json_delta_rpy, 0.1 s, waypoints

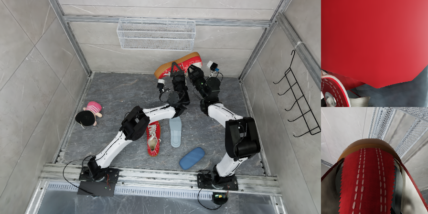R 484 -134 339, 83 51 21, 37 -23 -90, 22. L 486 -64 325, 88 28 38, -43 17 89, 86. Camera -174 -27 938, 56 3 -83, 6 -100 0

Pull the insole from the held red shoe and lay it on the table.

{"right": {"position": {"x": 2.1, "y": -1.9, "z": -4.0}, "rotation": {"roll": 0.0, "pitch": 1.1, "yaw": -0.5}, "grip": 0.18}, "left": {"position": {"x": 0.2, "y": -1.0, "z": -2.6}, "rotation": {"roll": 0.2, "pitch": 0.6, "yaw": -0.2}, "grip": 0.48}}
